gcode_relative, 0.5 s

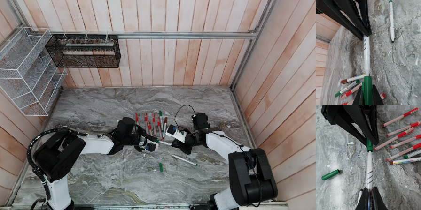R 285 -148 80, 20 66 -72, 95 -31 -3, 9. L 317 -54 67, 23 -84 -49, -69 21 -69, 13. Camera -129 -61 878, 64 -1 -77, -2 -100 0

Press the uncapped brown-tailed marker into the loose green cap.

T1 G91 G1 X-0.4 Y-0.4 Z-0.2 A0.0 B0.0 C0.0 S5.2
T2 G91 G1 X-4.5 Y-14.7 Z0.0 A0.0 B0.0 C0.0 S8.8
